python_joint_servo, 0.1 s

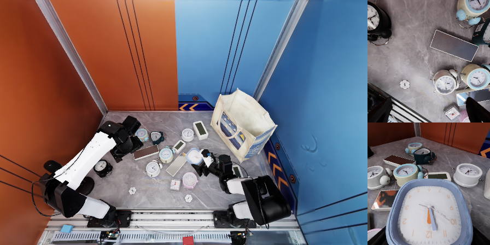R joints 14 80 11 44 -33 -13, 281 -140 93, 61 71 -35, 75 -66 -2, 87. L joints -25 85 85 -82 -11 -65, 262 217 210, 19 12 -97, 65 -76 3, 94. Camera -120 -59 901, 65 0 -76, 0 -100 0
right.servo_j([0.251, 1.397, 0.188, 0.775, -0.568, -0.227])
right.gripper.move(0.087)
left.servo_j([-0.438, 1.485, 1.476, -1.429, -0.185, -1.131])
left.gripper.move(0.094)

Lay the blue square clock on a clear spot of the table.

right.servo_j([0.032, 1.464, 0.239, 0.651, -0.857, -0.448])
right.gripper.move(0.047)
left.servo_j([-0.428, 1.459, 1.446, -1.433, -0.232, -1.107])
